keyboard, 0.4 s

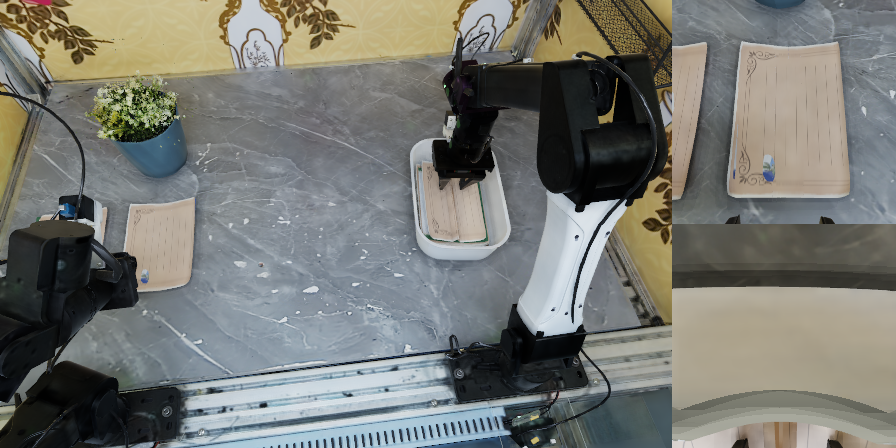R 226 674 499, 0 100 0, 100 0 -1, 36. L -316 564 271, -9 71 70, 99 0 13, 36. Camera 702, 0 86 52, 100 0 0

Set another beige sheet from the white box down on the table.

R> f1 w1 x36
